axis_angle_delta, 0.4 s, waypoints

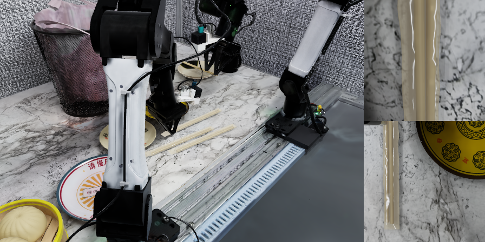R 233 -204 132, 6 41 -91, 99 -14 1, 34. L 215 -7 20, -2 -16 -99, -99 13 0, 14. Camera -282 464 516, 57 -60 -57, -72 -69 0

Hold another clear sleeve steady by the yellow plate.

right position: -0.1 0.0 0.0; rotation: 0.61 0.80 0.01 0.6; gripper: 3.4
left position: -0.3 -0.6 -0.3; rotation: -0.92 0.35 -0.20 2.5; gripper: 0.8
